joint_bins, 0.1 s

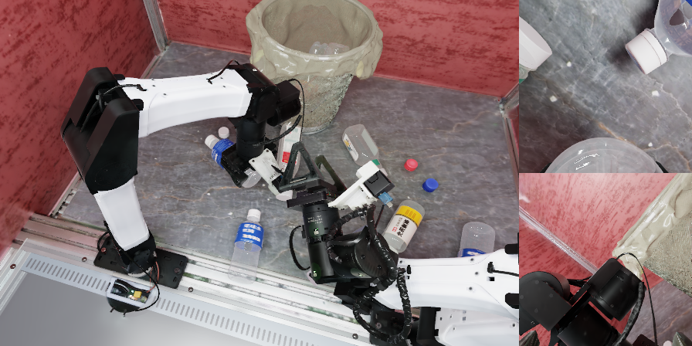R joints 83 84 26 82 59 33, 187 -9 272, 91 35 22, 38 -48 -79, 83. L joints -38 101 79 -74 2 83, 226 116 98, -10 4 -99, -85 52 11, 57. Camera -120 2 701, 51 13 -85, 25 -97 0

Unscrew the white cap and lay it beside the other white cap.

128 130 130 128 129 130 234 133 128 131 126 133 120 89
